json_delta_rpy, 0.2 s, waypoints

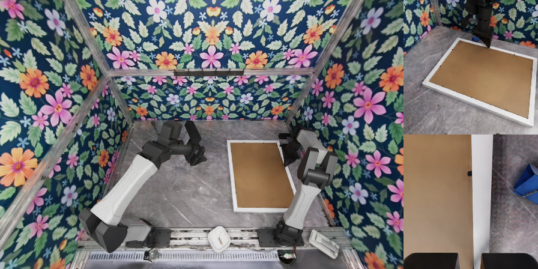R 351 -429 43, 1 4 -100, -4 -100 -4, 0. L 275 53 293, 30 -82 -49, -93 -36 2, 58. Camera -103 47 903, 63 1 -78, 0 -100 -1

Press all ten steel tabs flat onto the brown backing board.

{"right": {"position": {"x": -8.5, "y": 58.2, "z": -39.2}, "rotation": {"roll": 12.8, "pitch": 3.5, "yaw": -1.3}}, "left": {"position": {"x": -0.1, "y": 0.0, "z": 0.0}, "rotation": {"roll": 0.0, "pitch": 0.0, "yaw": 0.1}, "grip": 0.78}}
